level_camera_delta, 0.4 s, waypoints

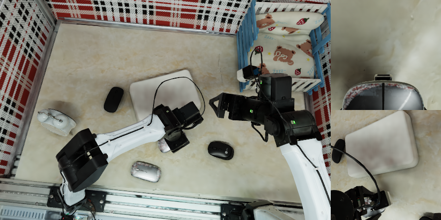R 188 667 263, -46 75 47, 88 47 11, 85. L 50 868 201, 16 99 1, 50 -7 -87, 55. Camera 919, 1 94 34, 100 -2 0

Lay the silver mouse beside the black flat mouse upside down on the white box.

R500500500500500500501 L521382563548543434459
